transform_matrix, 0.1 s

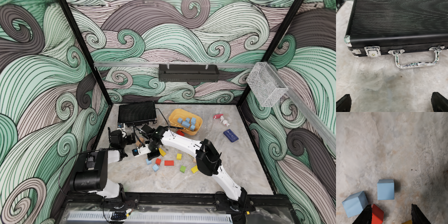R 228 169 85, -11 36 -93, 92 39 5, 46. L 377 335 78, 85 4 -53, 8 -100 5, 93. Camera -116 45 886, 66 1 -76, 2 -100 0
right matrix: -0.382 0.918 -0.107 0.228 0.847 0.394 0.358 0.169 0.371 0.046 -0.928 0.085; gripper: 0.046
left matrix: 0.529 0.079 0.845 0.377 0.086 -0.996 0.039 0.335 0.845 0.052 -0.533 0.078; gripper: 0.093

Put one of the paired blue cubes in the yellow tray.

right matrix: -0.378 0.910 -0.173 0.217 0.837 0.415 0.357 0.174 0.397 -0.010 -0.918 0.072; gripper: 0.047
left matrix: 0.528 0.078 0.846 0.377 0.086 -0.996 0.039 0.335 0.845 0.052 -0.532 0.078
